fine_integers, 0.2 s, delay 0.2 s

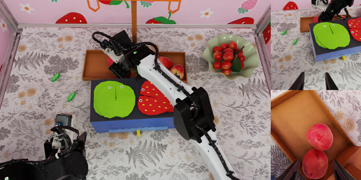R 496 64 64, 40 29 -87, 76 -64 14, 62. L 169 167 222, 77 -16 -62, -17 -98 3, 38. Camera 5 -6 867, 43 1 -90, 0 -100 -1
49596,6372,6393,-26506,-12979,-7775,6180,16887,16657,22182,27254,-2117,13205,3771

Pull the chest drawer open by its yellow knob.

49847,6935,10415,-26137,-12809,-8842,6178,15870,13174,18673,27491,-721,14704,3652
